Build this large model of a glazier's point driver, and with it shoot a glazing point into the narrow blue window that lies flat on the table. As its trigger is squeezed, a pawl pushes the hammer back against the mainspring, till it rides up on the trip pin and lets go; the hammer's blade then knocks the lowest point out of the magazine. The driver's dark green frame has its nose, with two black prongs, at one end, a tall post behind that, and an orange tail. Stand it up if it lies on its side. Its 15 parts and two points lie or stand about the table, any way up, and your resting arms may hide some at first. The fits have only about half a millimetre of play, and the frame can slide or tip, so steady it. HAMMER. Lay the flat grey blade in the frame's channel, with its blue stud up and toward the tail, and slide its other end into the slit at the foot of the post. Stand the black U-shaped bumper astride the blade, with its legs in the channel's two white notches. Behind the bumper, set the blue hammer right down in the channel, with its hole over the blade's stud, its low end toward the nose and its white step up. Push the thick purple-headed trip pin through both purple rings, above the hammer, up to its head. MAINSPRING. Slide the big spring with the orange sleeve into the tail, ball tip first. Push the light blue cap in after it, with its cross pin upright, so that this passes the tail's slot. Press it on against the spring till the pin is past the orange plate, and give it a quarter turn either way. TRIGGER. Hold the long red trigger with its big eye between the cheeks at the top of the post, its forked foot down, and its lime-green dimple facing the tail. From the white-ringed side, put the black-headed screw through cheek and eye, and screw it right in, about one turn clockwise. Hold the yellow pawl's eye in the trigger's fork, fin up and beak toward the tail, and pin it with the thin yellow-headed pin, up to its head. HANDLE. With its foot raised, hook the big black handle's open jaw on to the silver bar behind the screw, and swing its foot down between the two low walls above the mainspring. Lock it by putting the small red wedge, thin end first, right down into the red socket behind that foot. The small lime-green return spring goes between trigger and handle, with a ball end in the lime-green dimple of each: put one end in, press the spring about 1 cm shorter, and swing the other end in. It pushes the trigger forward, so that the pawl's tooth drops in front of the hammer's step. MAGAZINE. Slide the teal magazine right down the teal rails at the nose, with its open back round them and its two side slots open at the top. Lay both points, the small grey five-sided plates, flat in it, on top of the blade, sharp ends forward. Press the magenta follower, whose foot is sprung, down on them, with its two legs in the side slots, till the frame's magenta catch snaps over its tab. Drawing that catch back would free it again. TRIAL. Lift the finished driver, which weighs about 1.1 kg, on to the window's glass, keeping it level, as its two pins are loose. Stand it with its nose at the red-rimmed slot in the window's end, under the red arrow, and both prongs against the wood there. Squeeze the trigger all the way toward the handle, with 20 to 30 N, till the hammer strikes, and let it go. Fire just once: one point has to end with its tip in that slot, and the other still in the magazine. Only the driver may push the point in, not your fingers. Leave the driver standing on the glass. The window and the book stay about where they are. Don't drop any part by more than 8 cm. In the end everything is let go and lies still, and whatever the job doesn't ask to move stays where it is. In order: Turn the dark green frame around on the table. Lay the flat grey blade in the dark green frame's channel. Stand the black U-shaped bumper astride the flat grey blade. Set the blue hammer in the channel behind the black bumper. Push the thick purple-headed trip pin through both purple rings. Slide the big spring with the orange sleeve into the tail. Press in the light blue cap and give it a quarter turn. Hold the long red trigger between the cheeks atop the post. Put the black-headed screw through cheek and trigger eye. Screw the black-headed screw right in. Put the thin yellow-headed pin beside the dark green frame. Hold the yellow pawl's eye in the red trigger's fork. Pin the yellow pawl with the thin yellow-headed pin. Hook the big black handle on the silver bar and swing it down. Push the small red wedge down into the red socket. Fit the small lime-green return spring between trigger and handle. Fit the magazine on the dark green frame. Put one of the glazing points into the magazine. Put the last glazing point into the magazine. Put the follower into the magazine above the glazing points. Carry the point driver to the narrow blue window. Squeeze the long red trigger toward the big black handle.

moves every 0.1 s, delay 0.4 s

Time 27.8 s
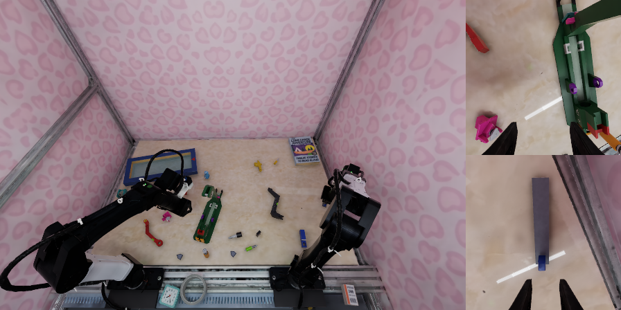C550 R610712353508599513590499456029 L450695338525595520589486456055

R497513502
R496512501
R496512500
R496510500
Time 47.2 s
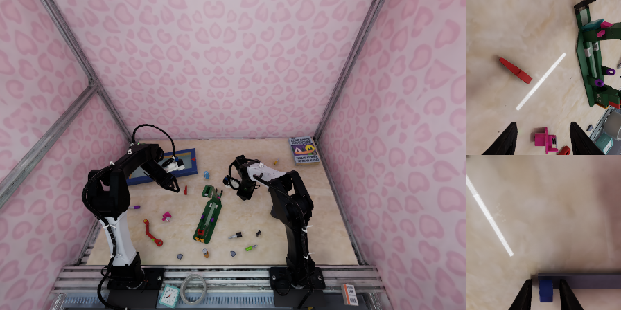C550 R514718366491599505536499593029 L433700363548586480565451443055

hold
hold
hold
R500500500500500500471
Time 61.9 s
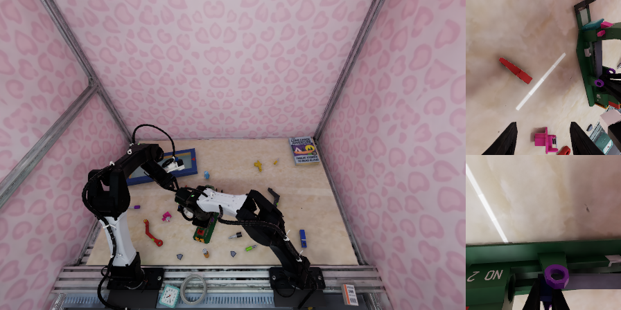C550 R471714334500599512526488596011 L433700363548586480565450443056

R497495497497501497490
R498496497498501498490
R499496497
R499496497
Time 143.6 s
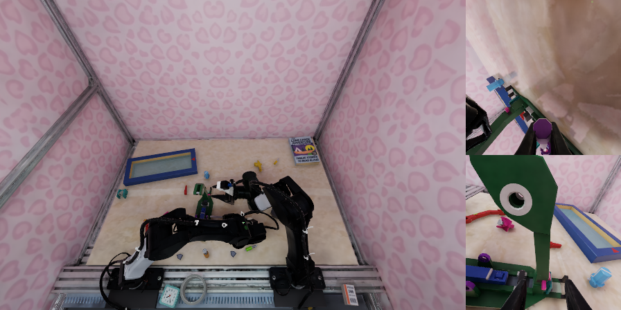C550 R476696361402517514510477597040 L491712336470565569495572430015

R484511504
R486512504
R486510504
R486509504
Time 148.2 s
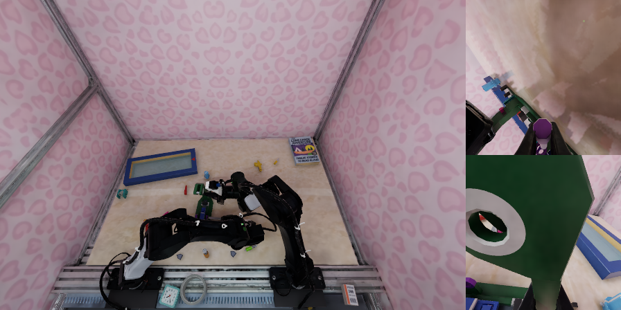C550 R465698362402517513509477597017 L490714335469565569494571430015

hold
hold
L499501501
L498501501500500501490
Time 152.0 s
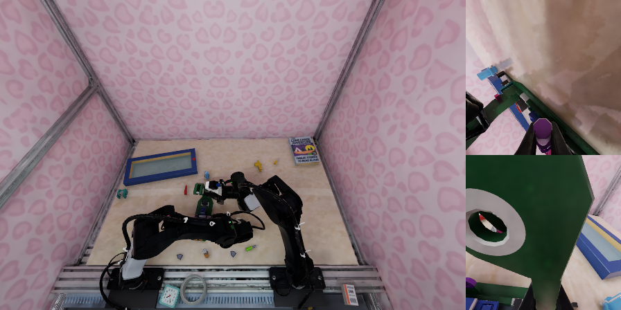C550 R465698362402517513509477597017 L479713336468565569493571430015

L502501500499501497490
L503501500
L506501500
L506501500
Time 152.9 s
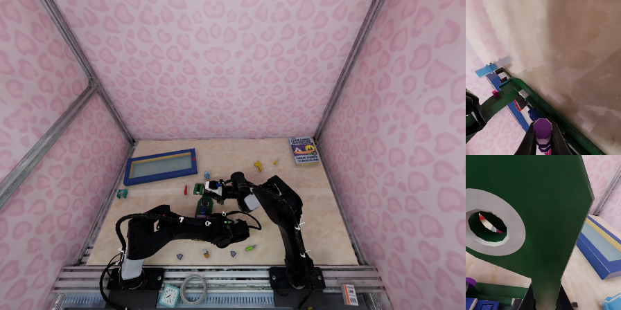C550 R465698362402517513509477597017 L476713337469565570493571430015

L503501500
L503501500
L503501500
L503501500
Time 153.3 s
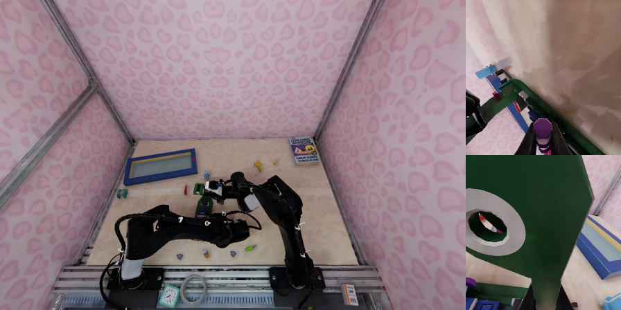C550 R465698362402517513509477597017 L477713337470565569493571430015

L502501500
L502501500
L502501500
L502501500
L502501500
L502501500
L501501500
L500501500
L498502500500499500490
L496502501
L493503501
L491503501
L488503501
L486503501
L486503501
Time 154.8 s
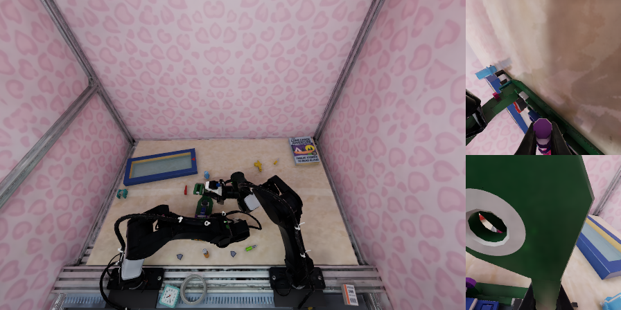C550 R465698362402517513509477597017 L477713337471566569494571430015

L484503501500499502490
L482503501
L483503502500498502490
L483503502499497503490
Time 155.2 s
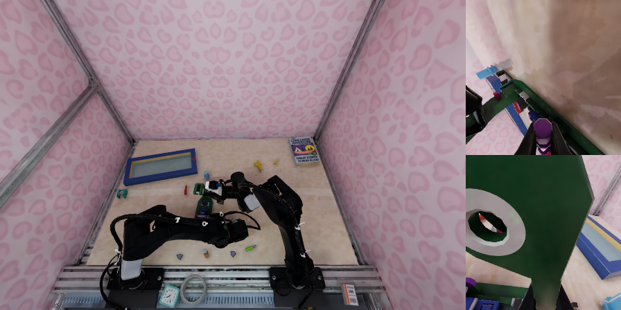C550 R465698362402517513509477597017 L477713336473566570495572430015

L483503501499496504490
L483503501499496504490
L483503502499496504490
L483503502499496504490
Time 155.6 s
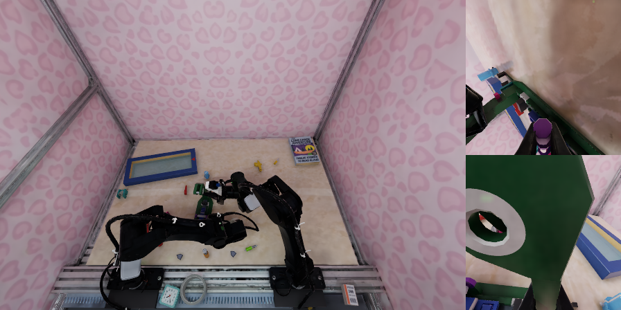C550 R465698362402517514509477597017 L477713336476566571494572431015

L483503501500496504490
L484503501500496504490
L485503501500496504490
L485503501500496504490
L485503501500496504490
L485503501500496504490
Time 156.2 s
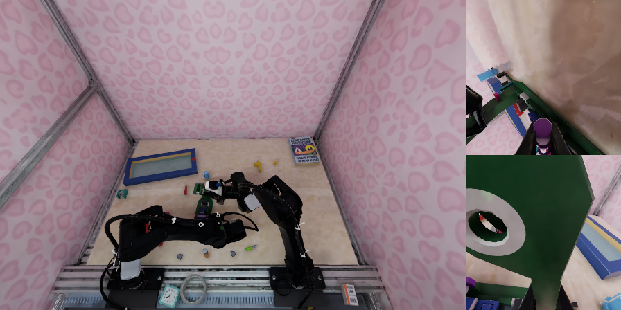C550 R465698362402517514510477597017 L476713337476566571494572431015

L486503501500496504490
L486503501500496504490
L486503501500496504490
L486503501500496504490
L486503501500496504490
L486503501500496504490
L486503501500496504490
L486503501500497504490
L486503501500497504490
L489503500500497504490
L492503499500498504490
L493503499501498504490
L495503500501498504490
L497503500502498504490
L498503500502498504490
L500503500503498504490
L502503500503499504490
L502503500503499504490
L502503500502500504490
L502503499502500504490
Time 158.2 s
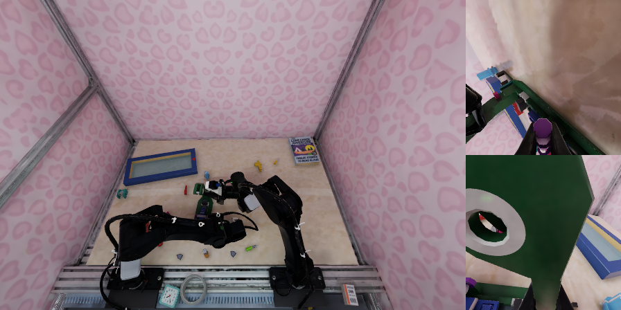C550 R465698362402517514510477597017 L476713337475566571496572431015

L502503499502501504490
L502503499502501504490
L502503499502501504490
L502503499502501504490
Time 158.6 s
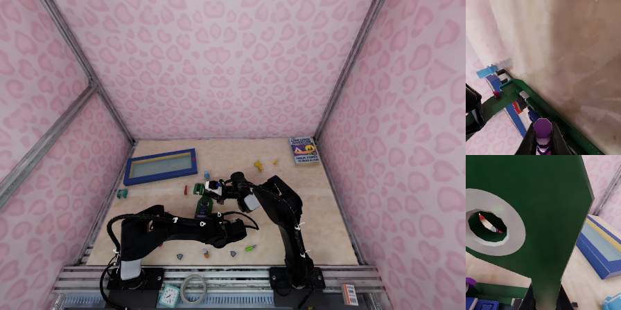C550 R465698362402517514510477597017 L476713337474566571497573431015

L503502499501502502490
L502502499
L502502499
L502502499
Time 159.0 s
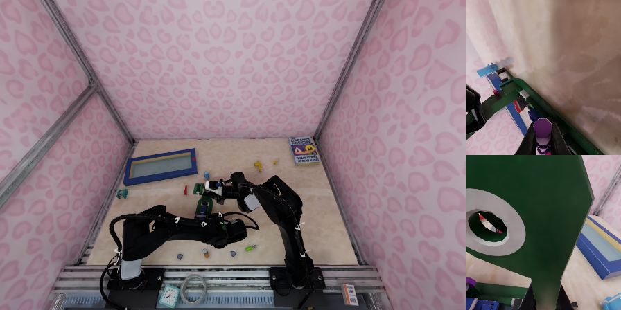C550 R465698362402517514510477597017 L476713337472564572495574433015

L502502499
L502502499
L502502499
L502502499
L502501500
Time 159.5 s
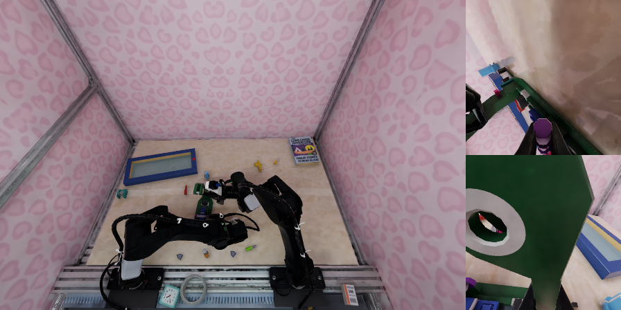C550 R465698362402517514510477597017 L476713337471563572494574433015

L502501500
L502501500
L502501500
L502501500
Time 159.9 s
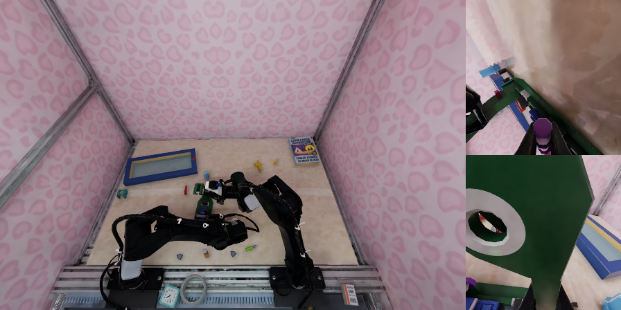C550 R465698362402517514510477597017 L476713337471562573492574433015

L502501500
L502501500
L502501500
L502501500
L502501500
L502501500
L502501500
L502501500
L502501500
L502501500
L502501500
L502501500
L502501499
L502501500
L502501500
L502501500
L502501500
L502501500
L504501499
L505501499
L505501499
L505501499
L505501499
L505501499
L505501499
L505501500
L504501500
L504501500
L505501499
L505501499
L504501500
L503501500
L503501500
L504501500
L504501500
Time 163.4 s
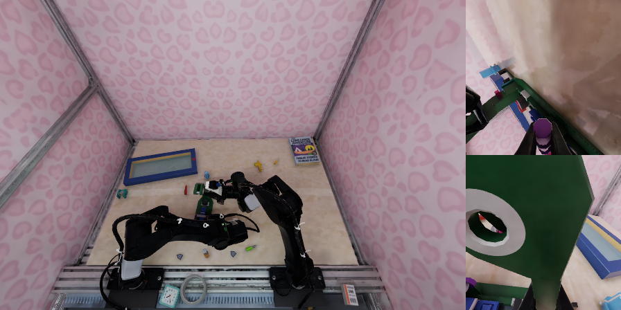C550 R465698362402517513509477597017 L476713337471562573492574433015

L503501500
L503501500
L503501500
L504501499
L504501500
L503501500
L502501500
L503501500
L503501500
L503501500
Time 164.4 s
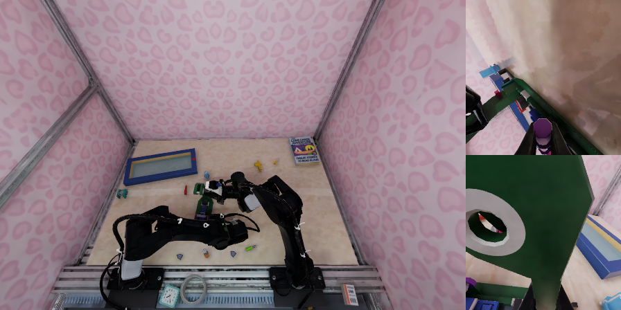C550 R465698362402517513509477597017 L476713337471563573492574433015

L503501500
L503501500
L502501500
L503501500
L503501500
L503501500
L503501500
L503501500
L503501500
L503501500
L503501500
L500502500498500498490
L498502501497499499490
L497502501496500499490
L496502501495500499490
L496502501495500499490
L496502501495499499490
L496502501496499499490
L496502501496499499490
L496502501496499499490
L496502501496499499490
L496502501496499499490
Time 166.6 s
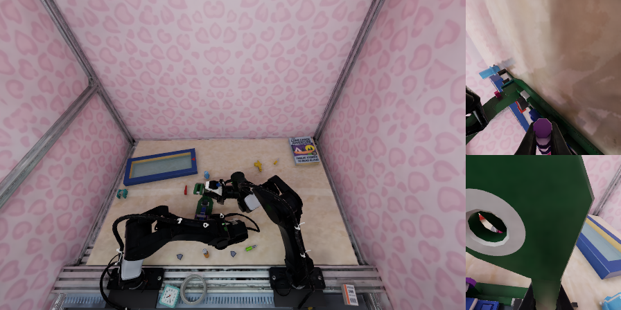C550 R465698362402517513509477597017 L476713337471563572491573433015

L496502501496499499490
L496502501496499499490
L496502501496499499490
L496502501496499499490
L496502501496499499490
L496502501496499499490
L493502502496499499490
L491502502496499498490
L490502502496499498490
L487502502497499498490
L484502502
L484502502
L484503502497499502490
L484503502497499503490
L484503502498499503490
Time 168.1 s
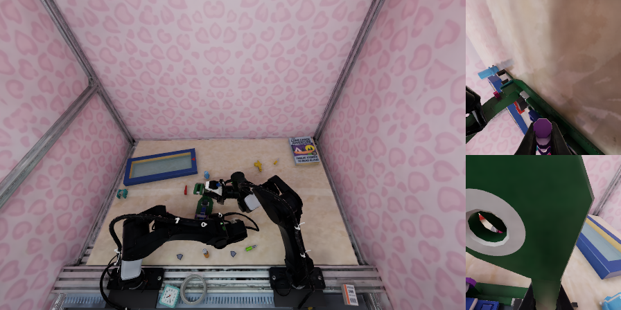C550 R465698362402517513509477597017 L476713337474565572494573432015

L484503502498499503490
L484503502498498503490
L484503502498498503490
L484503502497498503490
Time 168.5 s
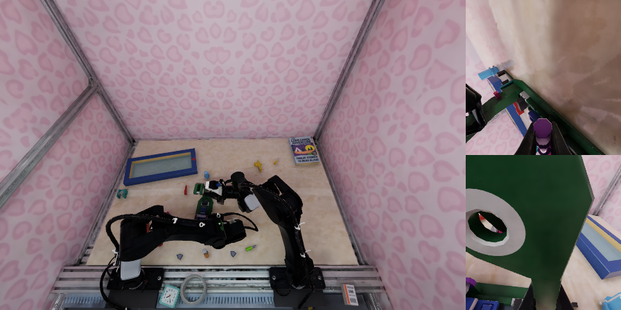C550 R465698362402517513509477597017 L476713337475565572494573432015

L484503502497498503490
L484503502498498503490
L484503502498498503490
L484503502498498503490
L484503502498498503490
L484503503498498503490
L487503501497499503490
L489503500497499503490
L491503500497499503490
L492503500496499503490
L494503500496499503490
L495503500496499503490
L497503500496499503490
L499503500496499502490
L500502500496499502490
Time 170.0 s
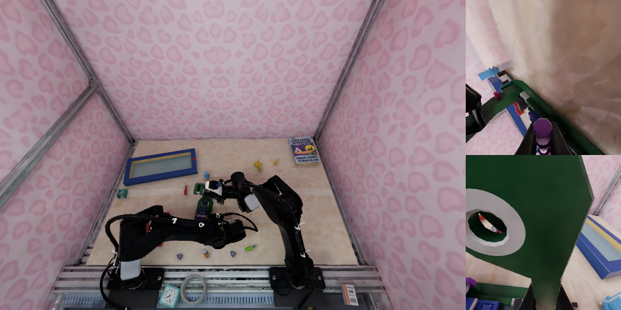C550 R465698362402517513509477597017 L476713337475566571494573431015

L501502500496499501490
L501502500497499500490
L499502500
L498502500
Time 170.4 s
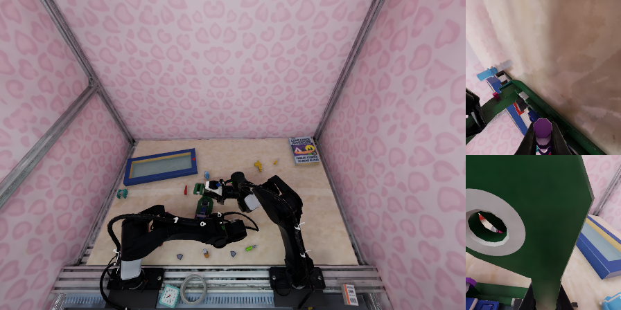C550 R465698362402517513509477597017 L476713337474566570492571430015

L498502500
L498502500
L498502500
L498502500
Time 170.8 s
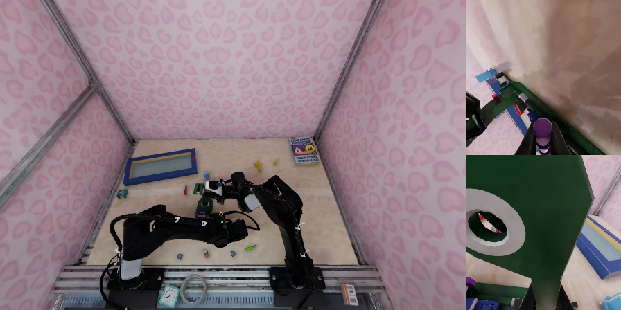C550 R465698362402517513509477597017 L477713337473567569493570429015

L498502500
L498502500
L498502500
L498502500
L498502500
L498502500
L498502500
L498502500
L498502500
L498502500
L498502500
L498502500
L498502500
L498502500
L498502500
L498502500
L498502500
L498502500
L498502500
L498502500
L498502500
L498502500
L498502500
L498502500
L498502500
L498502500
L498502501
L497502502
L497502502
L497502502
L497502502
L497502502
L497502502
L497502502
L497502502
L497502502
L497502502
L497502502
L497502502
L497502502
L497502502
L497502502
L497502502
L497502502
L497502502
L497502502
L497502502
L497502502
L497502502
L497502502
L497502502
L497502502
L497502502
L497502502
L497502502
L497502502
L497502502
L497502501
L497502502
L497502502
L497502502
L497502502
L497502502
L497502502
L497502502
L497502502
L497502501
L497502502
L497502502
L497502502
L497502502
L497502501
L497502502
L497502502
L497502501
L497502502
L497502502
L497502502
L497502502
L497502502
L497502501
L496502502499498499490
L494502502
L493502502501498499490
L492502503
L491503502502498499490
L491503501503498500490
L491503501
L491503501
L491504501
L491504501
L491504501
L491504501
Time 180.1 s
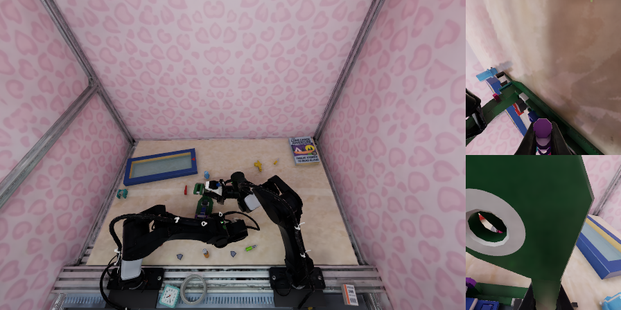C550 R465698362402517513509477597017 L477713337474566570494571430015

L491504501
L491504501
L491504501
L491504501
L491504501
L491504501
L491504501
L493503501
L495503500501500501490
L496503500502500501490
L498502500502501500490
L500502500
L502502500503502500490
L502502500503502500490
L501502500503501500490
L501502501
L501501501
L501501501
L501501501
L501501501
L501501501
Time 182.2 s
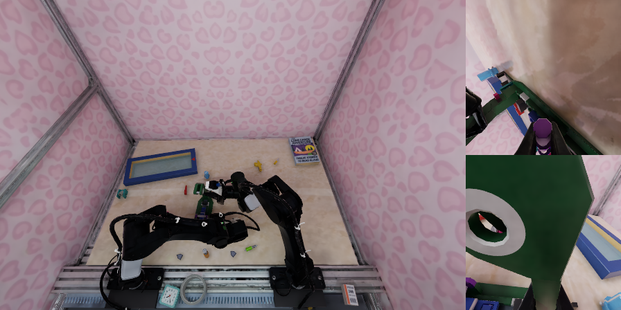C550 R465698362402517513509477597017 L477713337474565571494572431015

L501501501
L501501501
L501501501
L501501501
L501501501
L502502501
L503502500502501498490
L503502500502501498490
L503502500502501497490
L503502500502501497490
L503502500502501497490
L503502500
L502502500
L502502500
L502502500
L503502499
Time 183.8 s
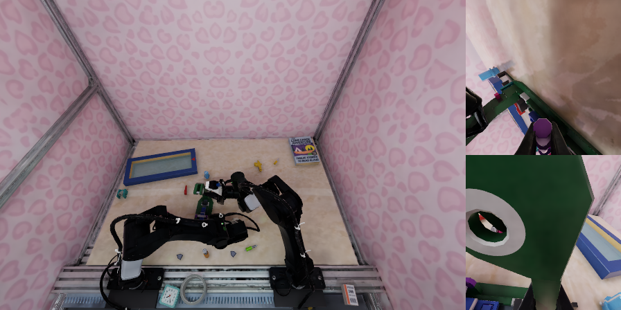C550 R465698362402517513509477597017 L477713337474564572493573432015

L503502499
L503502499
L502502500
L503502500
L503502499
L503502499
L503502499
L502502500
L503502500
L502502500
L503502499
L503502499
L503502499
L503502500
L502502500
L503502500
L503502499
L503502499
L503502499
L503502500
L502502500
L502502500
L503502499
L503502499
L501502500500500498490
L499502502499500498490
L498502501498500498490
L497502501498500499490
L496503501497500499490
L495503501496500499490
L495503501496500499490
L495503501496500499490
L495503501497499499490
L495503501497499499490
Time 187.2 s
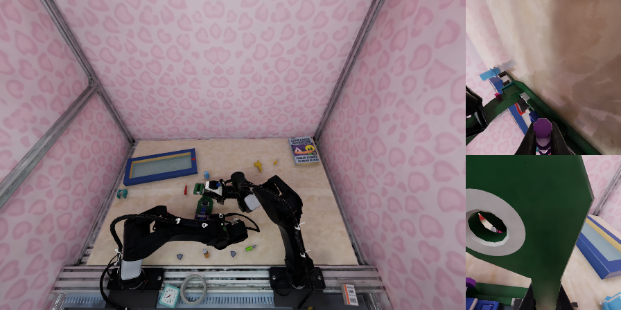C550 R465698362402517514509477597017 L477713337474564572493573432015

L495503501497499499490
L495502501497499499490
L495503501497499499490
L495503501497499499490
L495503501497499499490
L495503501497499499490
L495503501497499499490
L495503501497499499490
L495503501497499499490
L496502501497499498490
L497501502498499497490
L497502502498499497490
L497502502498499497490
L497502502498499497490
L497502502498499497490
L497502502498499497490
L497502502498499497490
L497502502498499497490
L497502502498499497490
L497502502498499497490
L497502502498499497490
L497502502498499497490
L497502502498499497490
L497502502498499497490
L497502502495499497490
L497502502493499498490
L497502501490499498490
L497502501488499499490
L497503501489500499490
L497503501491500499490
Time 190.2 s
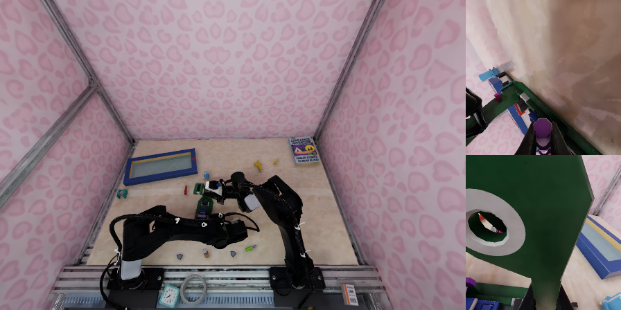C550 R465698362402517514509477597017 L477713337474566571493572431015

L497502501500500499490
L497502500508501498490
L496502501515500498490
L495502501519500497490
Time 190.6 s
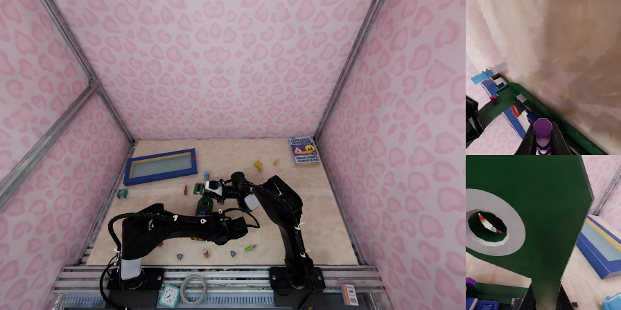C550 R465698362402517514509477597017 L477713337474571566494567426015

L494502503511498497490
L492502503502498498490
L491503503492498500490
L491503502485498500490
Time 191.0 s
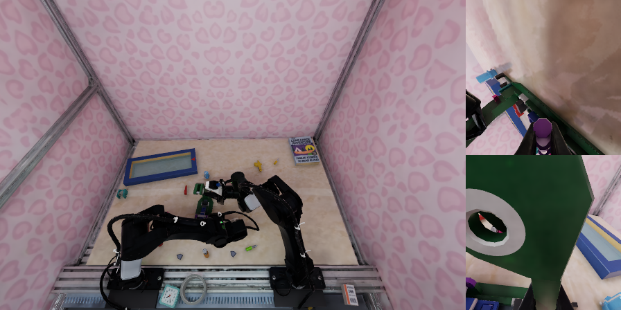C550 R465698362402517514509477597017 L477713337476564573493574433015

L490503502483498501490
L489503502483499501490
L489503500494500502490
L489503500504500501490
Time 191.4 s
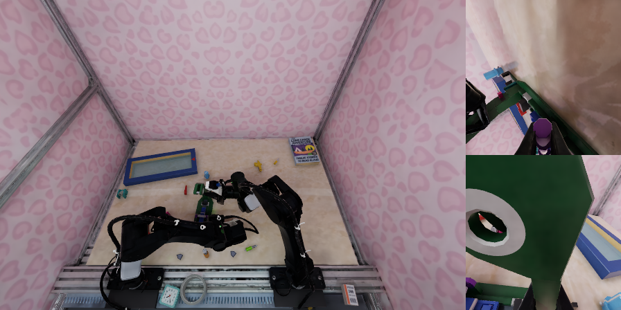C550 R465698362402517514509477597017 L477713337476564573494574433015

L488503500513499500490
L488503501518499499490
L486502502513497499490
L485502503506496500490
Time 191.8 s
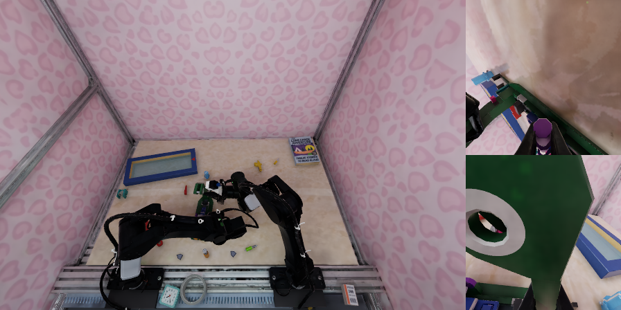C550 R465698362402517514510477597017 L477713337477570567495568427015

L485503503498496501490
L485504502493497502490
L485504502491497502490
L484504502489497502490
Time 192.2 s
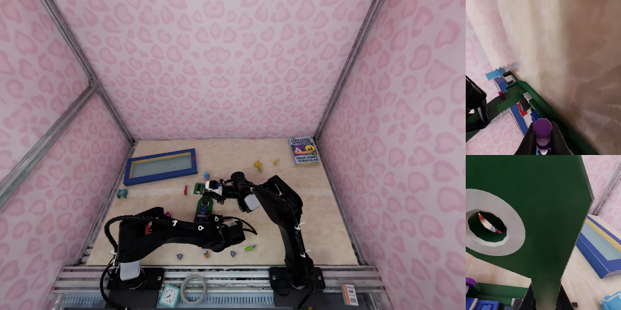C550 R465698362402517514510477597017 L477713337479560577495578437015

L485504502491497502490
L485504502493497502490
L485504502495497502490
L484504502496497502490
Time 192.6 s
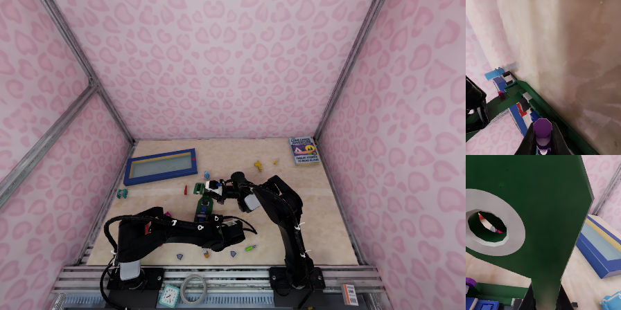C550 R465698362402517514510477597017 L477713337479562575495576436015

L485503502496497502490
L485503502496497502490
L485503502496496502490
L485503502496496502490
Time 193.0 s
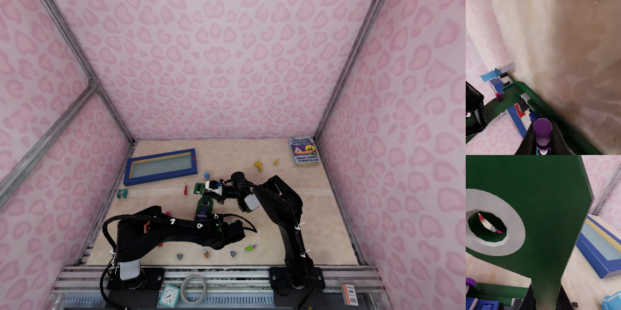C550 R465698362402517514510477597017 L476713337479565573494574433015

L485503502496497502490
L485503502497497502490
L485503502497497502490
L485503502497497502490
L485503502497497502490
L485504502497497502490
L485504502497497502490
L485504502497497502490
L485505502497497502490
L485505502497497502490
L485506502497497502490
L486506501497497502490
L486506500497497502490
L486506500497497502490
L486506500497497502490
L486506500497497502490
L486506500497497502490
L486506500497497502490
L486506500497497502490
L486506500497497502490
L486506500497497502490
L486506500497497502490
L486506500497497502490
L486506500497497502490
L486506500497497502490
L486506500497497502490
L488506500497498502490
L490506500497498503490
L492506500497498503490
L493506500497498503490
L495506500497498503490
L497506500498498503490
L498506500498498503490
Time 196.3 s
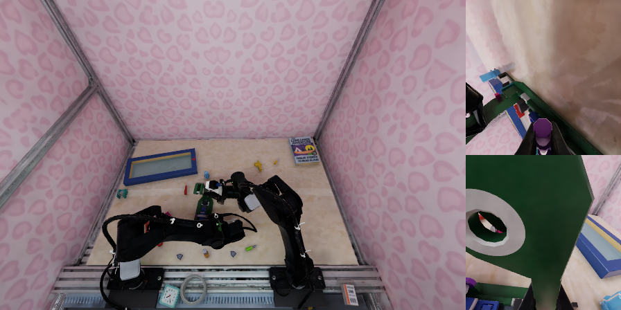C550 R465698362402517514510477597017 L476713337478565573494573432015

L500506500498499502490
L500506499
L501505499
L501505500
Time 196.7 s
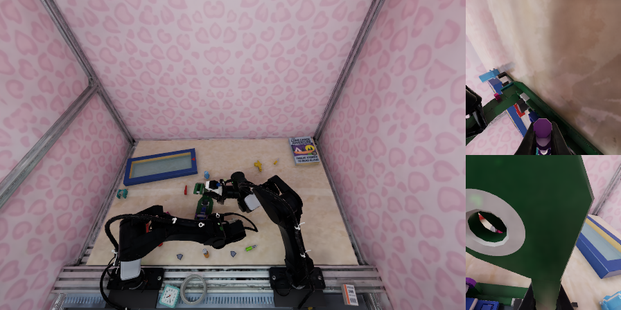C550 R465698362402517514510477597017 L476713337476565572493573432015

L501505500
L501505500
L501505500
L501505500
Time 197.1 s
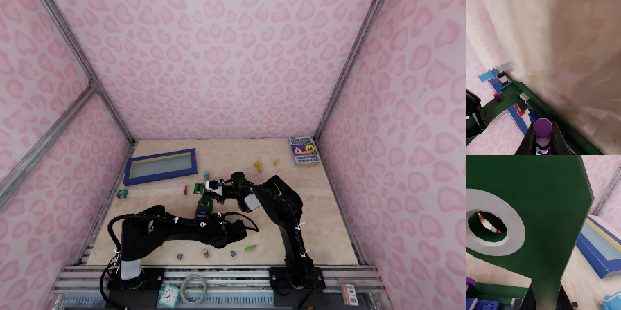C550 R465698362402517514510477597017 L476713337475565571492572431015

L501505499
L501505500
L501505500
L501505500
L501505500
L501505499
L501505500
L501505500
L501505500
L501505500
L499505501
L497505502
L495505502
L494505502
L492505502
L491505502
L490505502
L488505502499499499490
L487505502
L485505502
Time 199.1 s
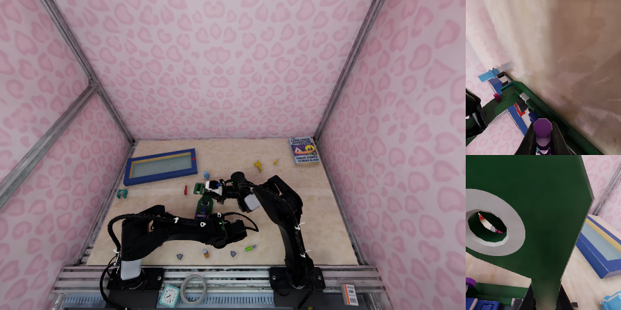C550 R465698362402517514510477597017 L476713337475565572492572431015

L486505502
L486506502497500502490
L486506502497499503490
L486506502497499503490
